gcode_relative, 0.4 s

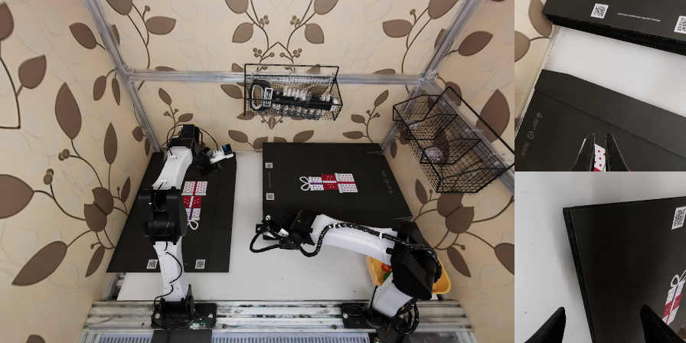R 253 -40 100, 48 -3 -88, 87 -10 48, 68. L 496 228 165, 37 -45 -81, -91 -34 -22, 9. Camera -123 79 885, 64 -1 -77, -1 -100 1

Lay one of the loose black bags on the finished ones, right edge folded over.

T1 G91 G1 X3.9 Y9.2 Z-8.0 A-1.3 B-0.3 C2.8 S67.6
T2 G91 G1 X1.7 Y-1.1 Z0.7 A0.4 B0.3 C-0.1 S8.2
